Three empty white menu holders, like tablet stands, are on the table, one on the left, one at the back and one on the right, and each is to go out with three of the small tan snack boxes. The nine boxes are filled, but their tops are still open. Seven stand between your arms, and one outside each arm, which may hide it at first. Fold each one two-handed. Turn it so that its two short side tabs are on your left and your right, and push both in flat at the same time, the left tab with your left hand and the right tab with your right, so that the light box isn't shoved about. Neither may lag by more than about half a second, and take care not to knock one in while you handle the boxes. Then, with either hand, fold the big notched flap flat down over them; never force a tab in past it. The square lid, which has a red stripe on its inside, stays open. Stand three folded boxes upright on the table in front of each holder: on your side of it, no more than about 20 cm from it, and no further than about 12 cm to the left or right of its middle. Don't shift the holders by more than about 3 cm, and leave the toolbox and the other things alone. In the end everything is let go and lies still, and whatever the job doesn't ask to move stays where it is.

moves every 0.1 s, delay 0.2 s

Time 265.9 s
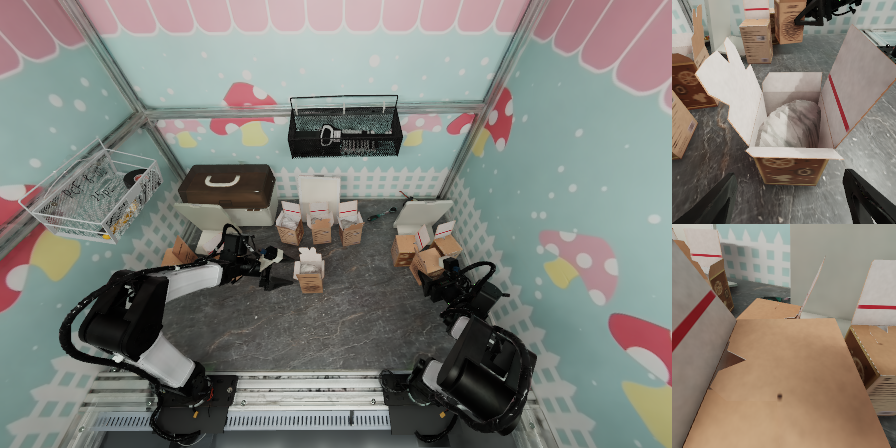C550 R577675347474531592596497528069 L463673344593535506506503400065

R505522496497506503500 L496512491490503510461
R502525494497505503500 L498514490490502509481
R501526493496505504500 L498514491490502509500
R501523494496504504500 L499515491490502508500
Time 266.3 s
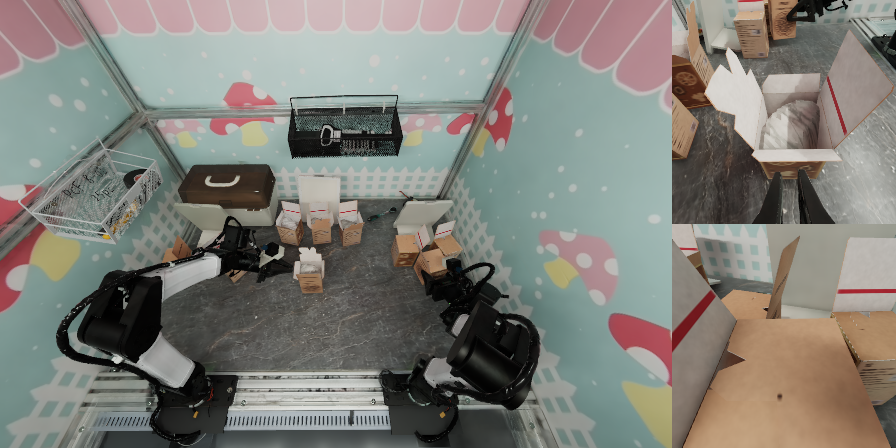C550 R581680348479531593597498523069 L462671345591541504502504400006

R501517495497504503500 L500514492491502507500
R501515495497504503500 L500514493492501507500
R500515494497504503524 L500515493491501506500
R499517493495504504525 L500514493491501505500
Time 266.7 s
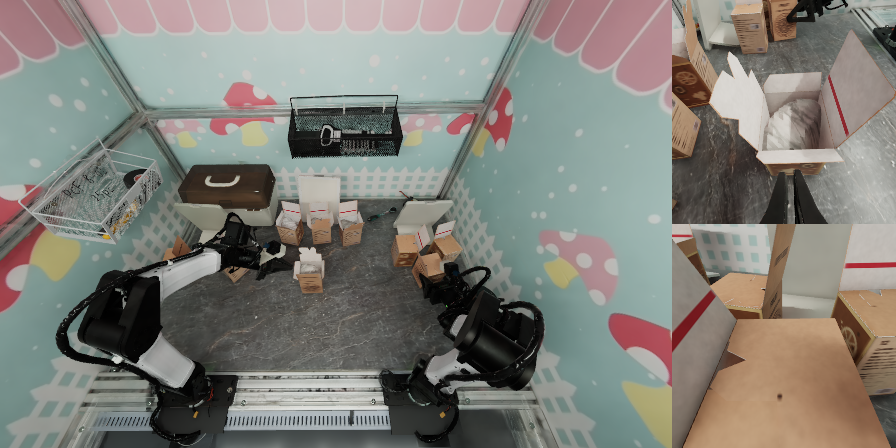C550 R581684347479532592597500522069 L462670345589546503501505400003

R495518489493502507516 L499515493490501504500
R490521484489500510500 L499516492490500503500
R488516474489498512500 L499517491490500503500
R487509465489497512500 L499517491490500503500
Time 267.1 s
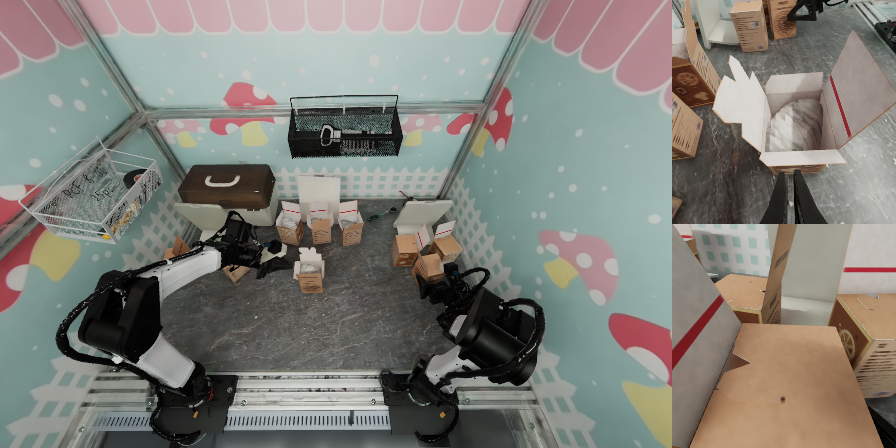C550 R581684347479531593597498522092 L462669346588547503500507400003

R493497463493498509500 L499516492490500503500
R496491464494498508500 L499512493492500502500
R494501471493498509500 L499506496495500501500
R488504474492497509500
